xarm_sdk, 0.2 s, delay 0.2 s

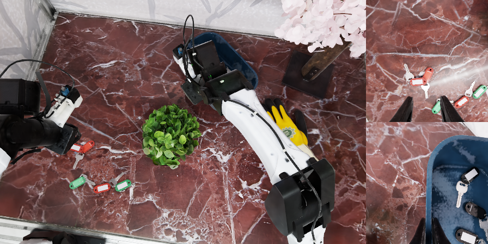R 497 25 89, 46 28 -84, 71 -69 15, 5. L 286 324 129, 26 -8 -96, -29 -96 0, 34. Camera 158 15 766, 30 4 -95, 14 -99 1
right.set_servo_cartesian([497.3, 24.8, 88.6, 170.0, -31.2, 50.7])
right.set_gripper_position(50)
left.set_servo_cartesian([285.7, 324.0, 129.3, 179.9, -15.9, -17.0])
left.set_gripper_position(328)

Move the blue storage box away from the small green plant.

right.set_servo_cartesian([498.4, 25.2, 104.1, 169.3, -32.8, 51.0])
right.set_gripper_position(0)
left.set_servo_cartesian([286.0, 323.9, 129.3, 179.9, -15.8, -17.0])
left.set_gripper_position(329)
